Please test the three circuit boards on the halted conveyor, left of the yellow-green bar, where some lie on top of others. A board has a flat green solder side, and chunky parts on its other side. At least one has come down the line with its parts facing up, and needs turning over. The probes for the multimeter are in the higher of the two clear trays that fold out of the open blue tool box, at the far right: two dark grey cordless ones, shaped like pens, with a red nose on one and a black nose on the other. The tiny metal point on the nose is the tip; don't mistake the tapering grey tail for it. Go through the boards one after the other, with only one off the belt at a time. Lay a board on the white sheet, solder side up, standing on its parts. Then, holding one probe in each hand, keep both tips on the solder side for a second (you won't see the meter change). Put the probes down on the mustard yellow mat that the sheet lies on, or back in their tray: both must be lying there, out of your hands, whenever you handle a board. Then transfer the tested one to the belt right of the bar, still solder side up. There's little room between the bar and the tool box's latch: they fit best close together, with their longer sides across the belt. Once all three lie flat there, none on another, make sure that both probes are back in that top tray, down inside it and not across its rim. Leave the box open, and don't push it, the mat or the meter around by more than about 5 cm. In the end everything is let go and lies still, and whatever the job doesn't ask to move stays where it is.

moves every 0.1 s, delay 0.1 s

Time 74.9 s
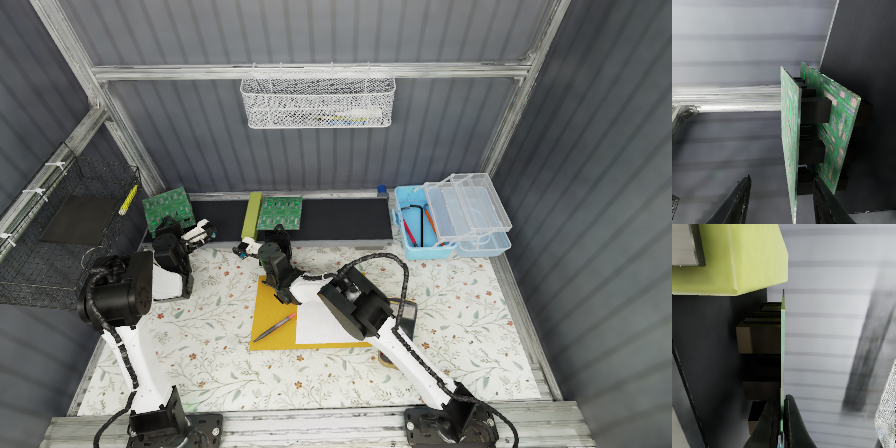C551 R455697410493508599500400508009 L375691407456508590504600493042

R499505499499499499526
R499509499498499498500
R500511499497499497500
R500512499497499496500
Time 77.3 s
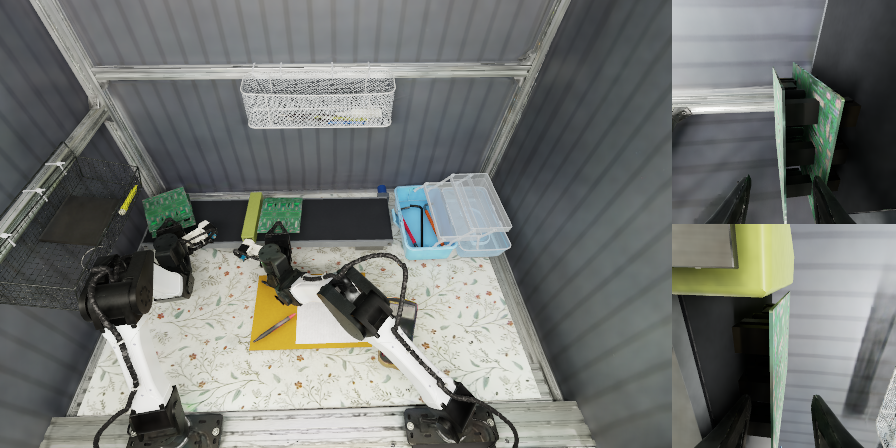C551 R455699409492509599499400509041 L375693408457511589504599490042

R500498500 L493490515
R500498500 L494488509
R500498500 L496490504502501500460
R500498500 L497489504502501500460
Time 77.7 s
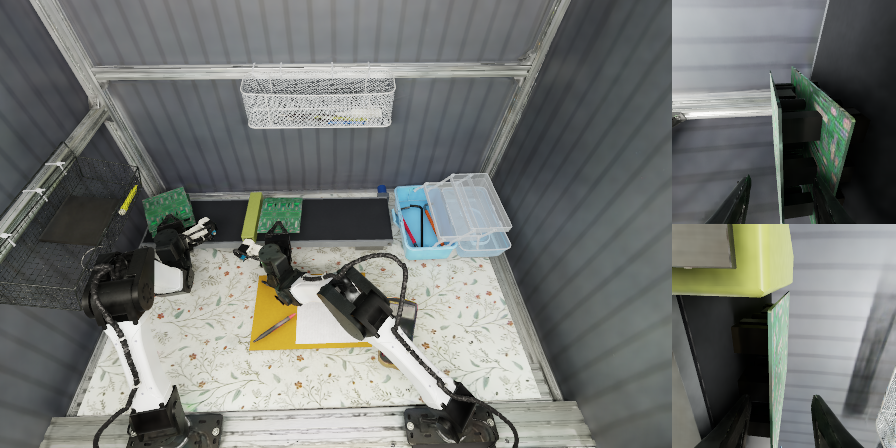C551 R455699409492509599499400509041 L374694411457512590505599489031

L497488504503500501481
L497493503
L497494503
L497495503
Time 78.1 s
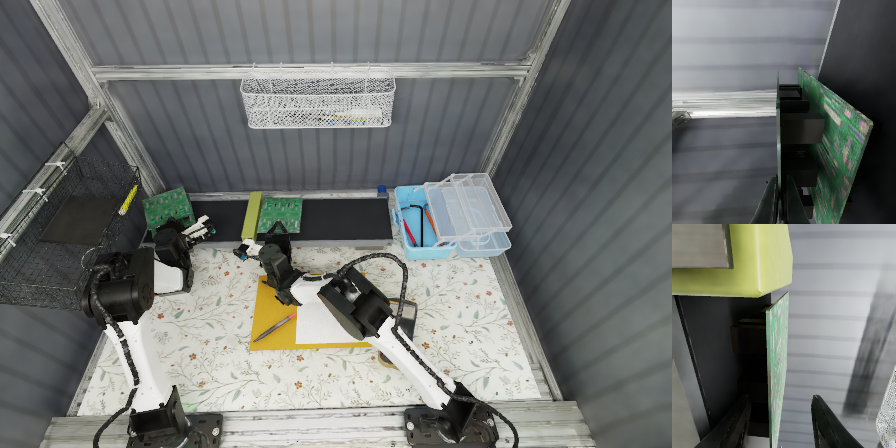C551 R455699409492509599499400509041 L374692412457509590505600492003

R505500484500502501500 L499488495496500500498
R511502467500504501500 L501482488492500499498
R510490456496502499500 L514467471494503500498
R503479450491499497500 L525455457498505501498
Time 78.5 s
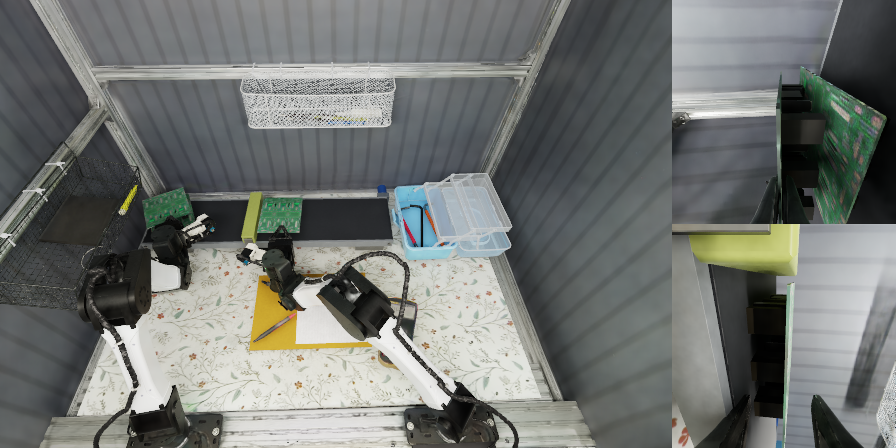C551 R459701405493509599499400509041 L374690410458514589506599487002

R512474455479495506500 L540457446504508501498
R526469463470493517500 L549458445510510502498
R547472470463495529500 L555466445511511502498
R560483474458496535500 L553471445511510502498
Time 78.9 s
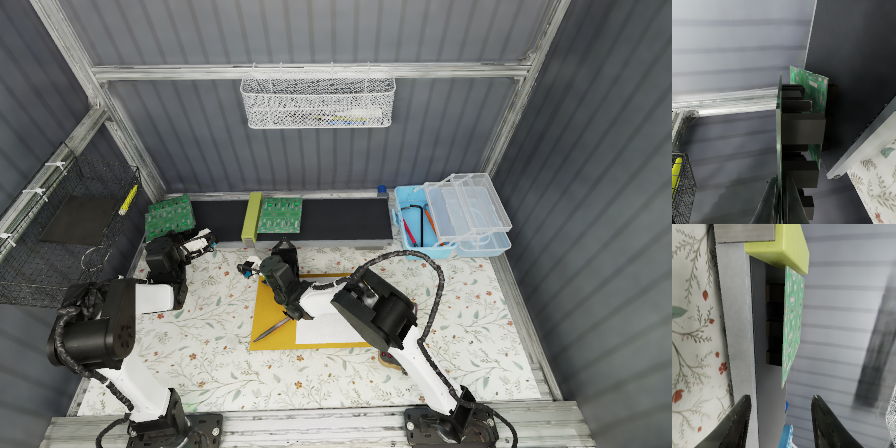C551 R464694390486527595502404528041 L385686391464522591506598479002

R567497473454497536500 L548468448513507502498
R564506467451494536500 L545466450514503501498
R558503463451493537500 L548468458515500500498
R556497460452492537500 L550472464515497498498
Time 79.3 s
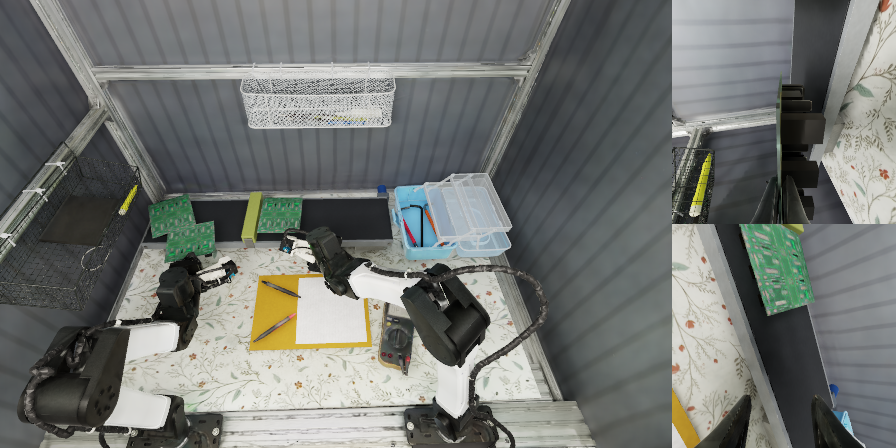C551 R489687387471553580533428560041 L404685373475521595501598478002

R555491462454492537500 L554482470513496495498
R555490462456492536500 L555487472512495493498
R550492466462492531500 L557489473511495492498
R543491470468493527500 L558495474509495492498
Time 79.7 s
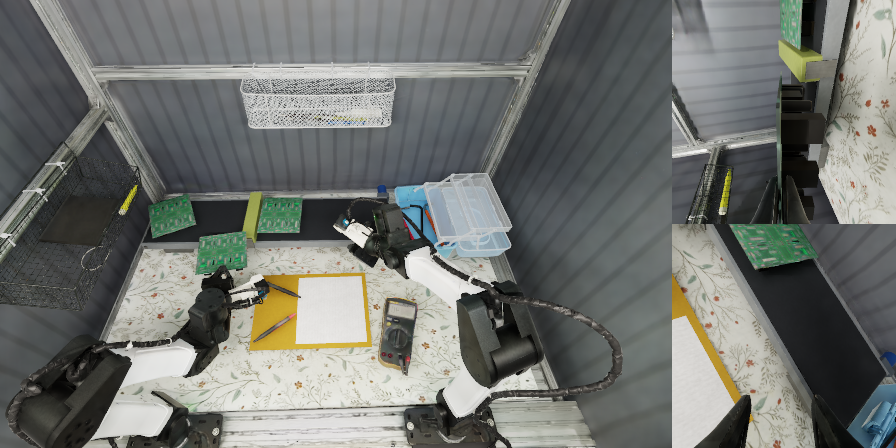C551 R514684384451565558553469579041 L428686363484519597497598480002

R535486484479496520500 L560498475507496493498
R531483497488499514500 L563497477507497492498
R516489498493498509500 L565497477506497492498
R502496494494496506500 L565503475504498493498
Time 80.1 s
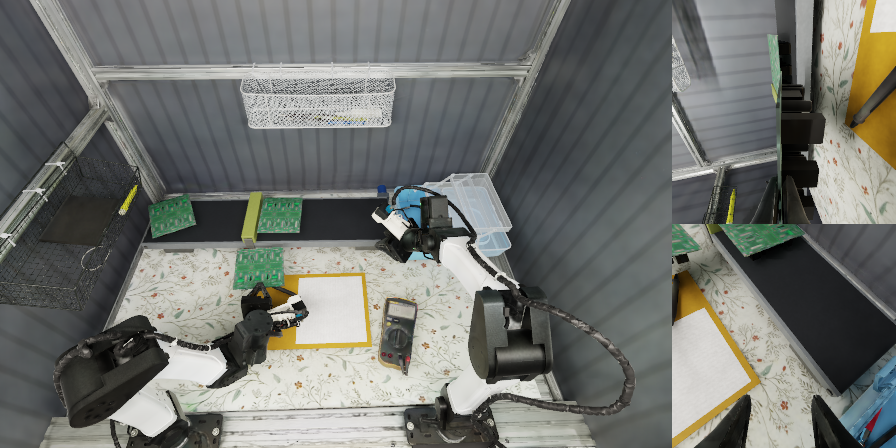C551 R531681383442565549560493580041 L453691354492520598494598480002

R493499490494495504500 L563507474502498495498
R491498491495495503500 L560509473501499496498
R492497493496496503500 L553508476501498496498
R492496494496496503500 L545506478502498496498
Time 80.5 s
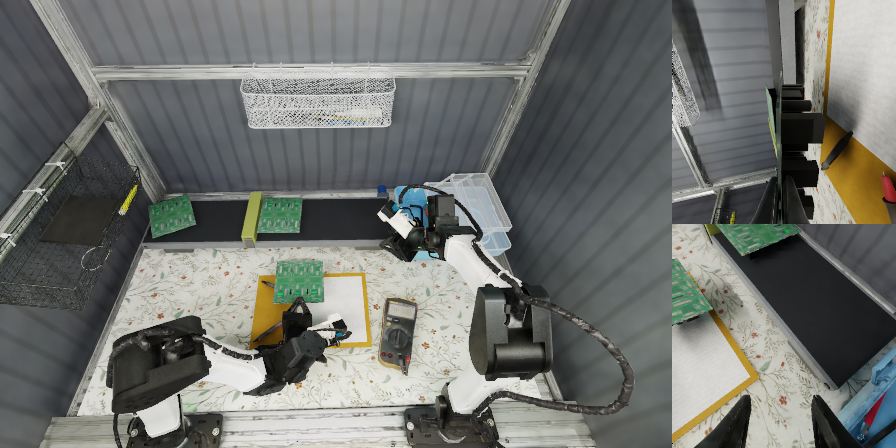C551 R532681383440564548560496580041 L478696345501521598495598479002

R493497495497497502500 L534503483503497494498
R495498496498497501500 L528500486504497493498
R496500496 L515503492505496492498
R498501498 L506506497505495491498
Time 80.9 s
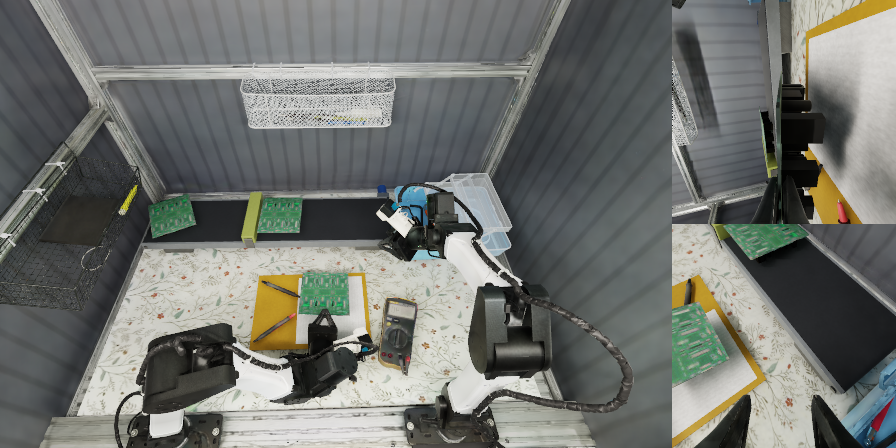C551 R531680382438564544558499582041 L492700339506523597497597477002

L498509499505494493498
L496509500506494494498
L496505500506494494498
L495502500506494495498
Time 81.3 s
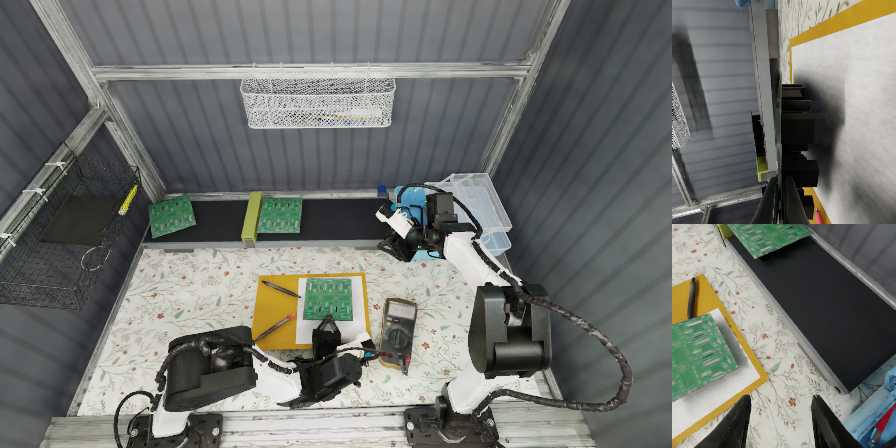C551 R530680381437565543557500582041 L494706339506524597498597477002

L495502500504496498498
L494503500503497500498
L495502499503497501498
L495502498502498501498
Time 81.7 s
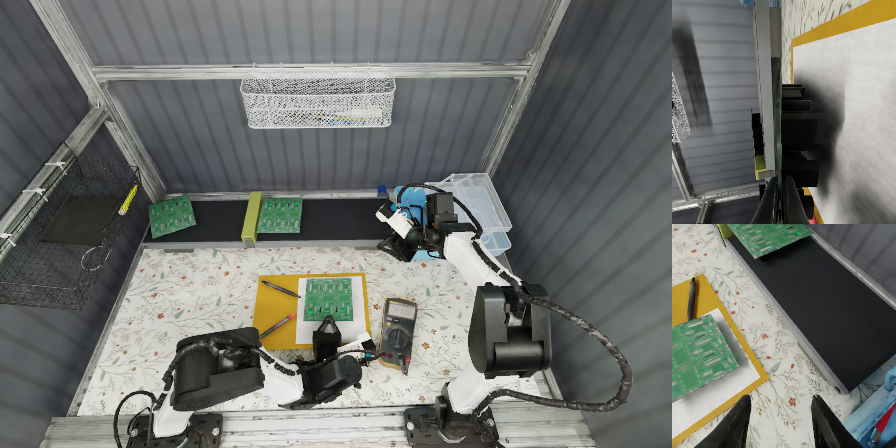C551 R530680381437565543557500582041 L494707339505522598501598478002

L495502498502498501540
L495502499502498501540
L495502499502498501540
L495501498502498501525
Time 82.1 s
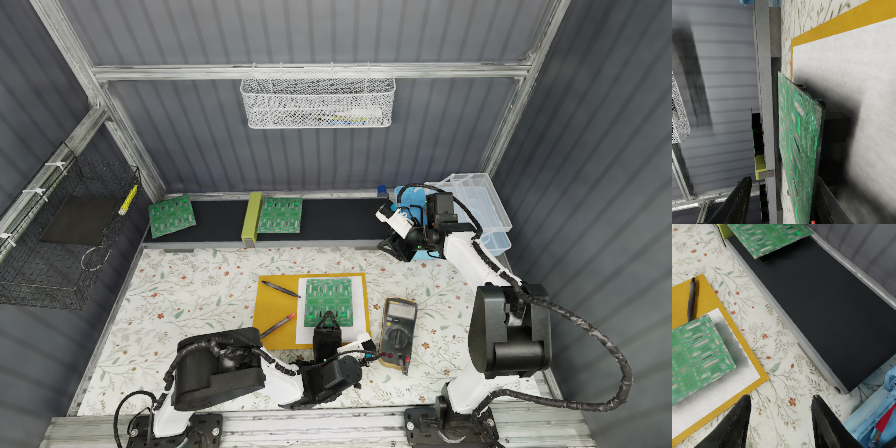C551 R530680381437565543557500582041 L494707339505521598500598478045

L495500499502498501517
L495499499502498501505
L496500500
L498501500
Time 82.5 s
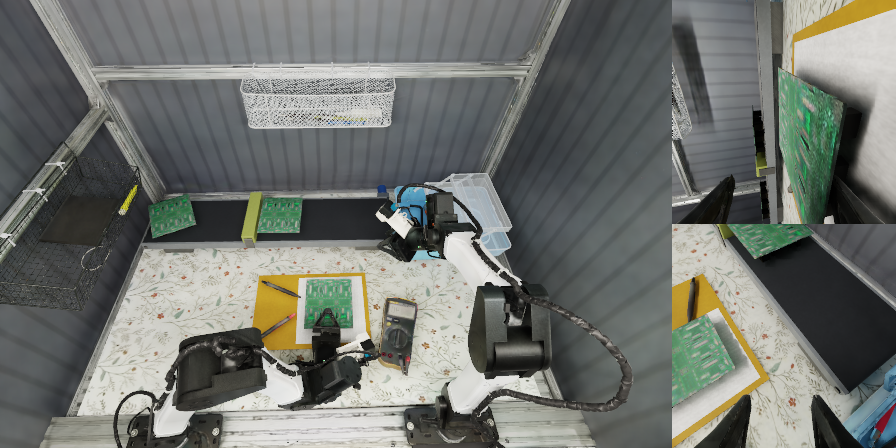C551 R530680381437565543557500582041 L493707339503520598501598480065

hold
hold
hold
hold
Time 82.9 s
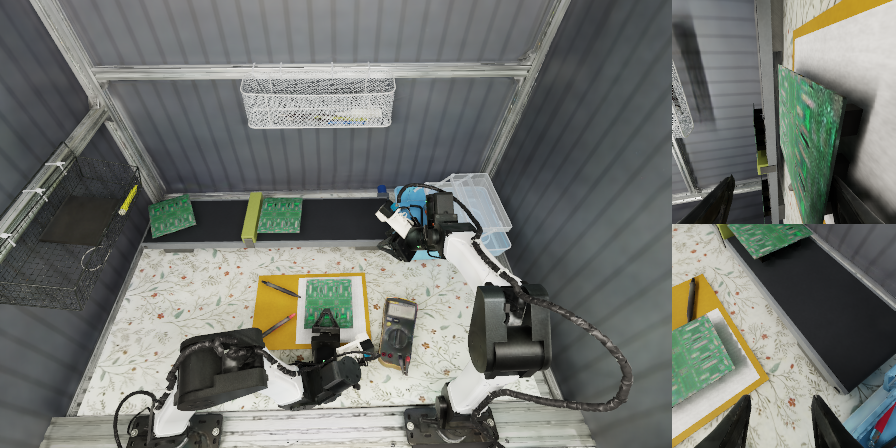C551 R530680381437564543557500582041 L492707339502519598500598481065

hold
L487503481499498509500
L473507463499496518500
R487505499500503498500 L477486454495498512500
R475511497500505495500 L486458456492500501500
R452518488498503494500 L483462471475501480500
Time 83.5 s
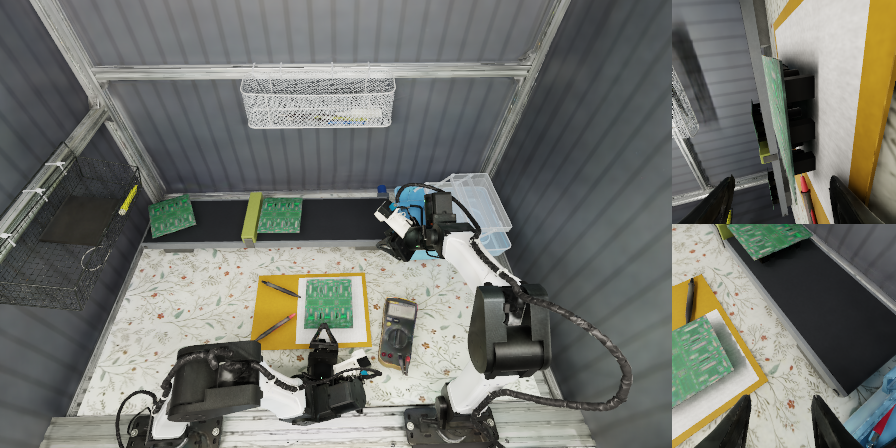C551 R528680382438565544556498583041 L490708328501522598489597479065

R441524480496503493500 L479474483460502460500
R435523476495502493500 L467494491448503453494
R434523476495502493500 L461511494443505455494
R434527476494502493500 L466513490441509457487
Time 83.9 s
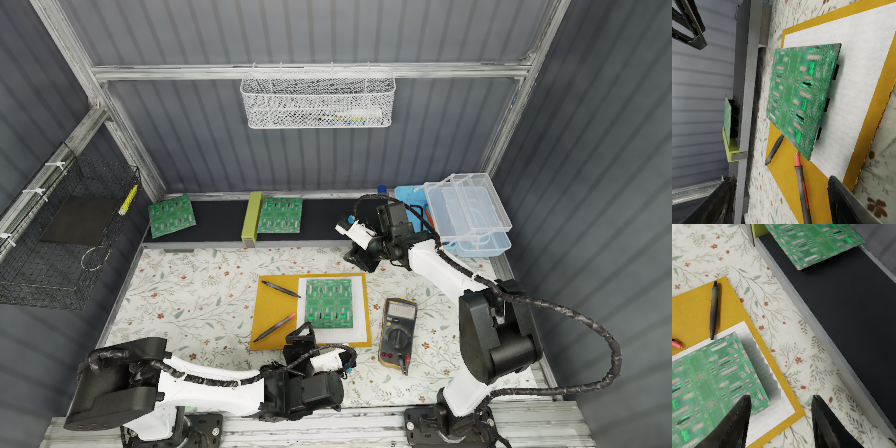C551 R504685374439570538550496587041 L480698325515549586522583449061

R433528478494502492500 L473507482442513456491
R431524485497501494500 L476495490450514454487
R428519491499501497500 L475486497458514453491
R441525503500502499500 L480499511473509463491
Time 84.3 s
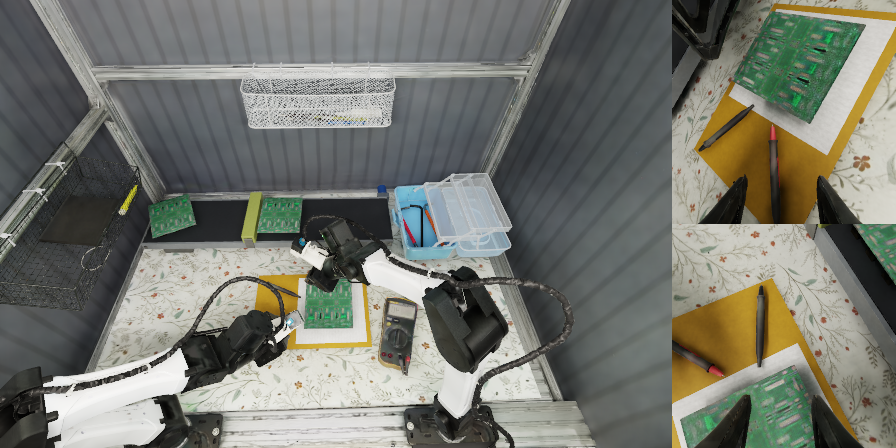C551 R478695363442577528542498591041 L463698330541571557553532422045

R452532512500503501500 L486511520486506471500
R469533516500504501500 L500522514494505483500
R479529516500505500500 L511522512500504490500
R489519513501504501500 L516511507504505493500
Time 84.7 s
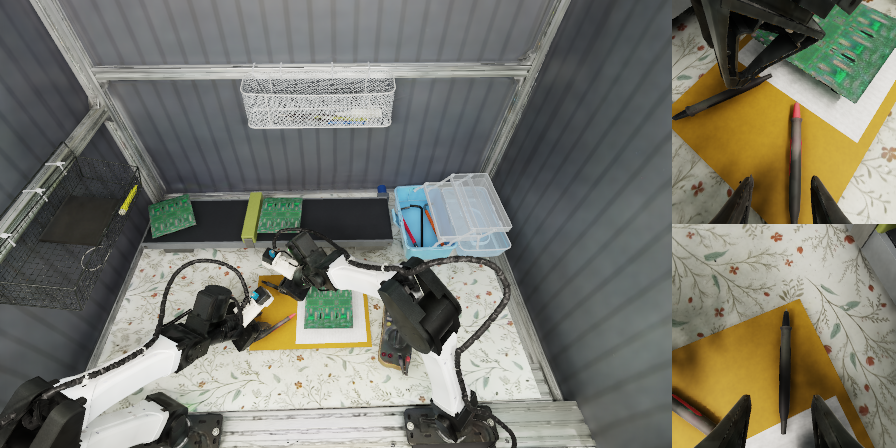C551 R462707364443579525540500592041 L452708337551573545563503423038

R492511508502503502500 L515500508506504493500
R496511506502503502500 L514499506505504493500
R498515505501503501500 L513503504504503493500
R500519503 L511506501502503495500
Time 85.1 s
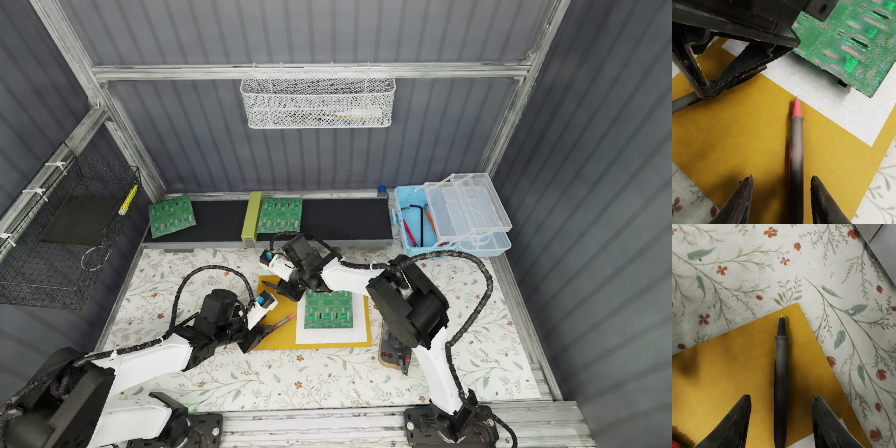C551 R459711366443578526541499591041 L453714338553572545563503422038

R502520501499503499500 L510505500501503495500
R504516499499502498500 L509500500501503495500
R504513497499501498500 L507500498500503496500
R505511496 L507497498500503496500
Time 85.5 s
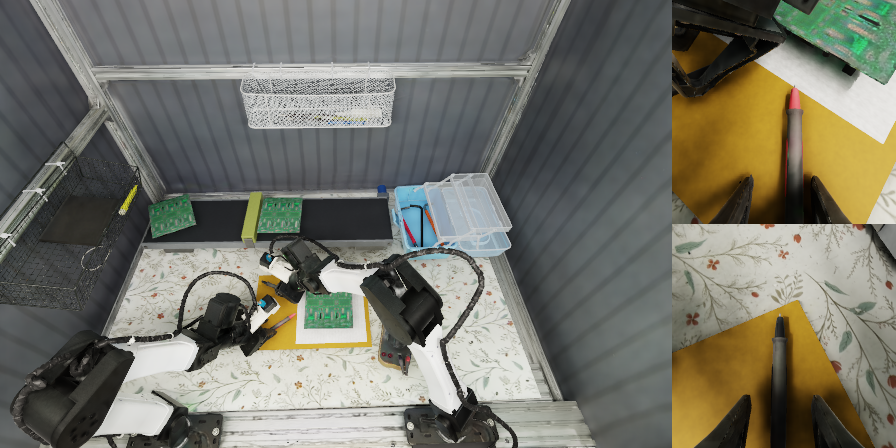C551 R459715366443578526541499591041 L453719337552573544562502422038

R505510497 L507496498500503496500
R505510497 L507496498500503496500
R506510497 L507496498500503496500
R506510497 L507496497500503496500
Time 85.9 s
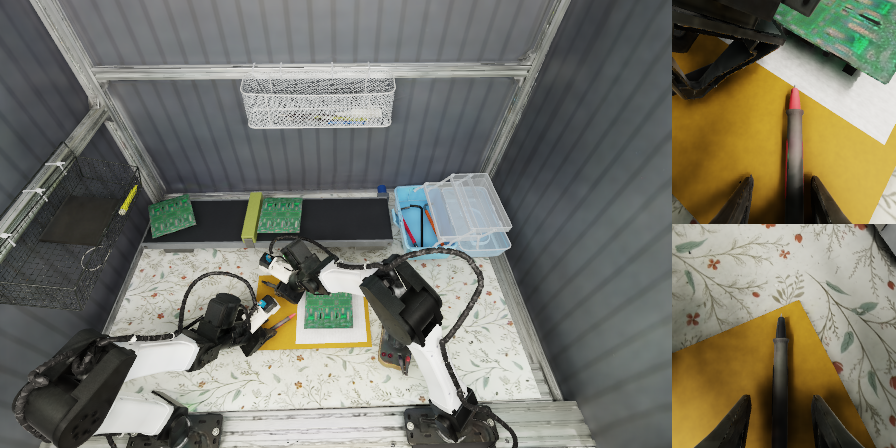C551 R458715366443578526541499591041 L454719337553573544562502422038

R506510497 L507496497499503496500
R506509498 L506496497499503496500
R504507499 L505496498499502497500
R502503500 L504497499
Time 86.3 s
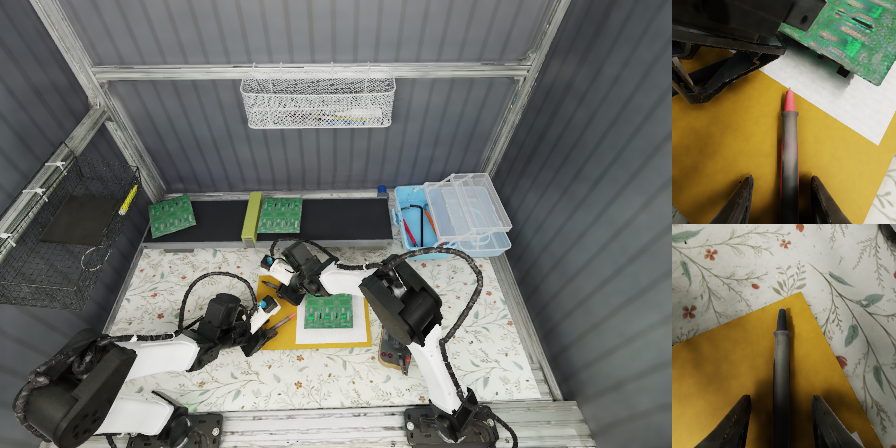C551 R459717365444579526541499591041 L455718337555572542561501421038

L502497500
L501497501
L501497501
L501498502
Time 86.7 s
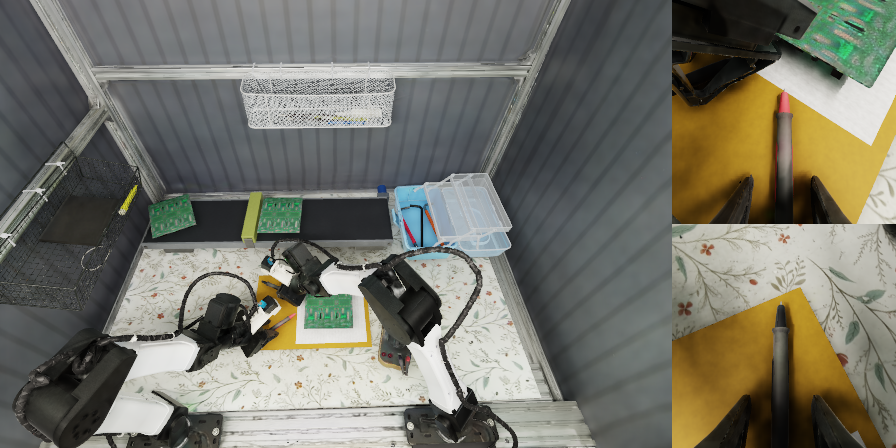C551 R460718366444579526541499591041 L455718336556572541560499420038

L500498502
L500498502
L500498502
L500498502
L500498502
L500499501
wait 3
R500500500500500500460 L500499501501500500462
R500500500500500500460 L500499501501500500462
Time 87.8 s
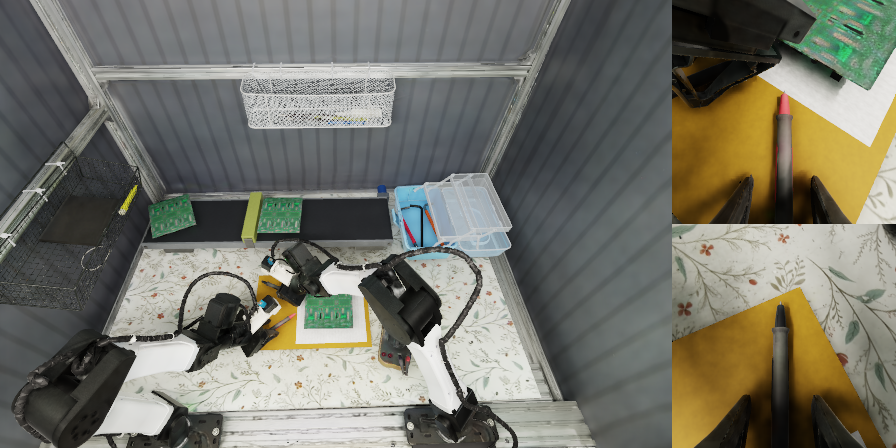C551 R460718366444579526542499591031 L455718336556571542560499420027

R500500500500500500480 L500500501501500500484
R500499500500500500489 L500500501500500500489
R500499500500500500489 L500500501500500500489
R500500500500500500489 L500500501500500500489
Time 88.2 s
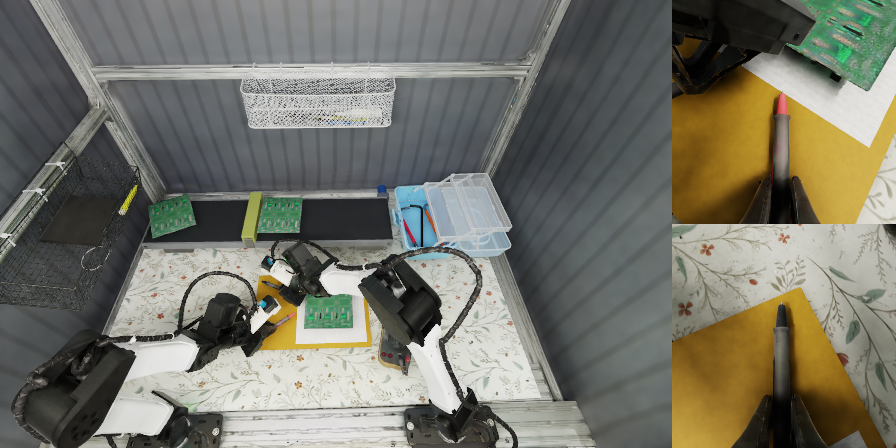C551 R460718365444579526542499591012 L455718337556571542560499420012

R504488496497500497490
R508476492494500494490
R510455489492501493490
R511435488492502493490
R526430482489507493490
R542437474485511491490
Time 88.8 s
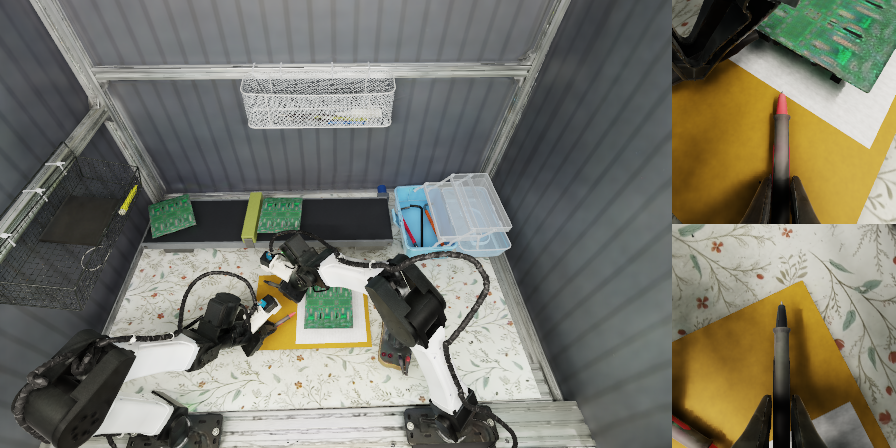C551 R462709363450584521543504590012 L455718337557571542560499420012

R563461463480514488490 L490496486492499505490
R573479460476516486490 L481491472483499510490
R581491459474517485490 L482466475478492514490
R582495456473517485490 L486450481475487517490
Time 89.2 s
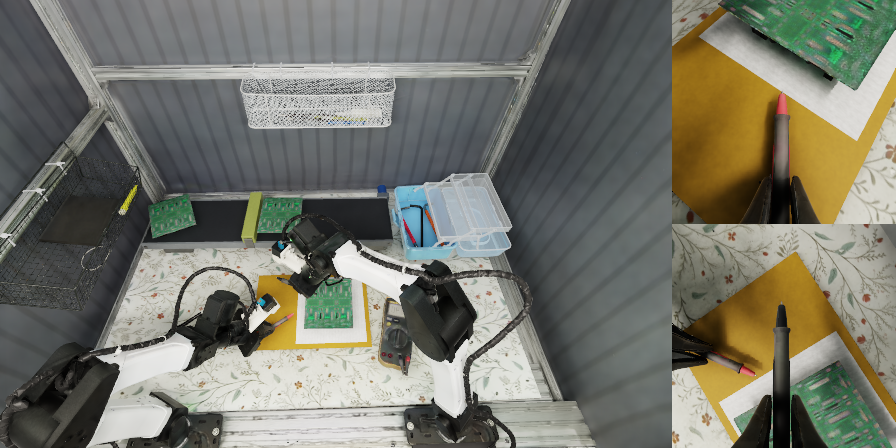C551 R477696355460591513555512583012 L454713335554574539561497421012

R577493455474516487490 L503457490467482522490
R573490456475515488490 L516473493461479525490
R564489462478514490490 L521494492458480526490
R557491466480512491490 L517505490460481525490
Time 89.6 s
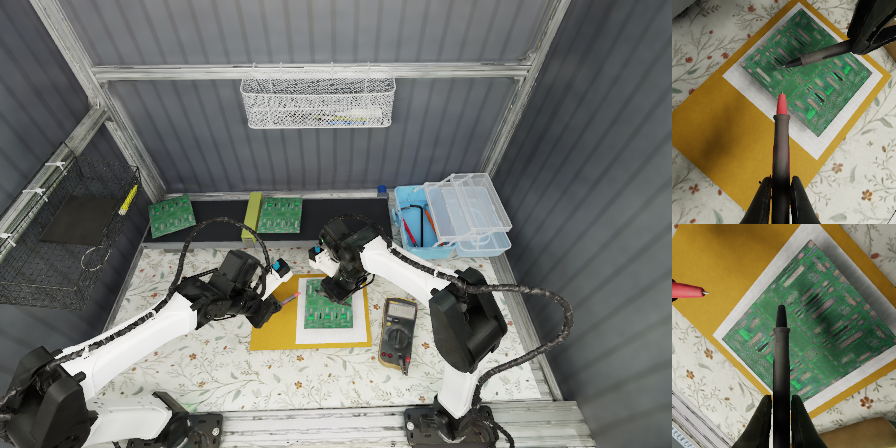C551 R500695346473596499571521568012 L464691340541587527569489429012

R544494473485510494490 L512505491469484519490
R535495480489508496490 L513503496477488514490
R519504489494505499490 L507516498487492508490
R507512496498502502490 L502529498494496504490
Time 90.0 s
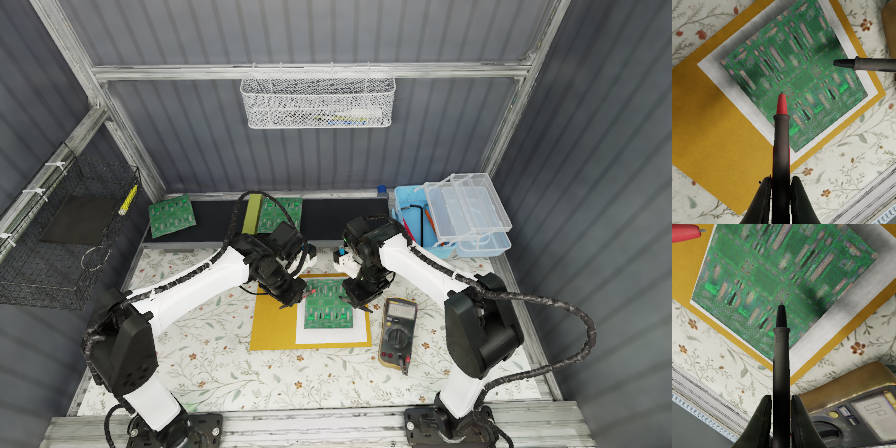C551 R512695342478597491579523557012 L475691345527596508580482442012

R502517496 L495533493496498504490
R501516496499500502490 L495532492497499504490
R501512496 L495527493497499504490
R502509496497500501490 L494524492497499504490
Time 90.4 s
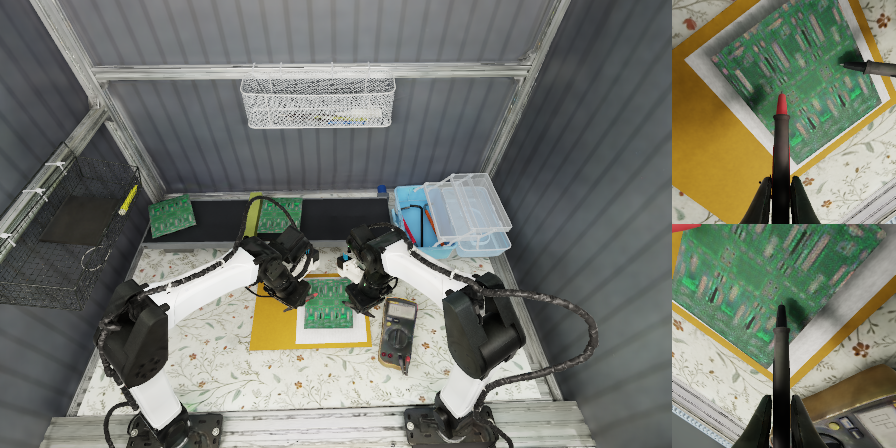C551 R514701341478597491580523556012 L476697345525597506581482444012

R504506494496500500490 L492520491496500504490
R505505493496499499490 L491518489495501505490
R505505493496499499490 L491515490495501505490
R505505493496499499490 L491514490495500505490
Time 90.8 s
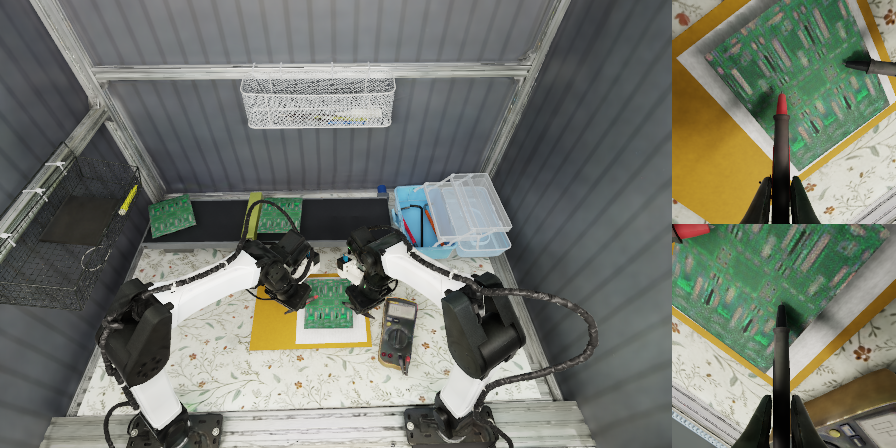C551 R514702341478597491580523556012 L476700345525597506581482444012

R505505493496499499490 L492513490496500504490
R505505493496499499490 L491513490496500504490
R505505493496499499490 L491513490496500504490
R504504493496499498490 L492512490496500504490
